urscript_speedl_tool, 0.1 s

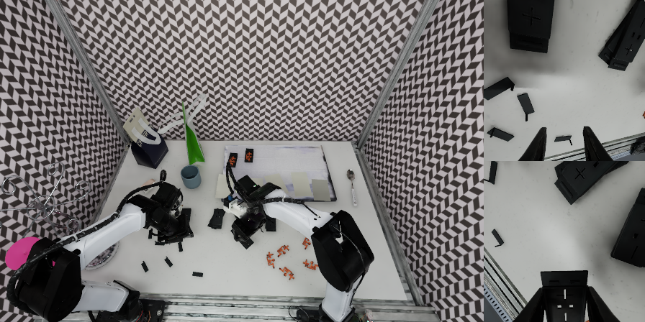R -17 802 339, -37 92 -10, 64 33 69, 38. L -208 810 336, 33 94 3, 92 -33 20, 38. Camera 881, -1 77 64, 100 2 0

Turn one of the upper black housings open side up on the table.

speedl(in_tool([-0.027, -0.005, 0.037, -0.58, -0.30, -0.33]), a=5) # right
rq_move(160) # right
speedl(in_tool([-0.002, -0.047, 0.026, 0.56, 0.12, -0.05]), a=5) # left
rq_move(158) # left
